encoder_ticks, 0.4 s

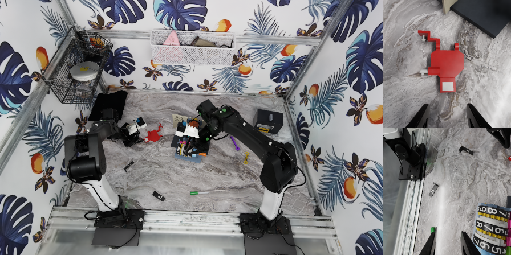R joints 39 107 97 -67 -43 -43, 241 30 202, -29 64 -71, 94 6 -34, 30. L joints 11 104 62 -31 35 65, 381 282 65, 36 -52 -78, -85 -52 -5, 44. Camera -144 17 936, 56 0 -83, 3 -100 2
2486,3268,3151,1291,1562,1561,30,2175,3227,2753,1699,2451,2791,44

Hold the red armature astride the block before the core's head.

2486,3268,3151,1291,1562,1562,31,2182,3244,2754,1689,2444,2813,44
